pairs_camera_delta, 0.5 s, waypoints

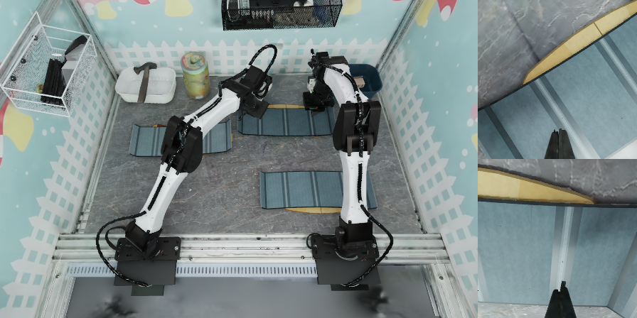R 284 -176 1051, 2 44 90, 100 -7 1, 0. L 73 -186 1046, 32 5 95, 82 49 -30, 0. Camera 902, -2 -48 -88

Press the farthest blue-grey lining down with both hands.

R: position x=+3 y=+34 z=+53 rotation rx=-3.0 ry=-0.1 rz=-0.5 | L: position x=-10 y=+67 z=+71 rotation rx=-7.3 ry=-4.6 rz=+3.3
